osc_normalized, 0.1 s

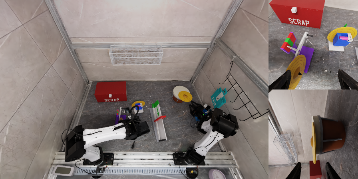R 381 -418 108, 95 29 -8, -7 -3 -100, 46. L 216 106 173, 76 20 -62, 26 -97 0, 87. Camera -116 60 901, 64 0 -77, 0 -100 0

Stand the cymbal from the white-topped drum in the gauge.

[0.039, 0.007, -0.014, 0.011, 0.013, -0.006, 0.02, 0.000, 0.000, 0.000, 0.000, 0.000, 0.000, -0.85]
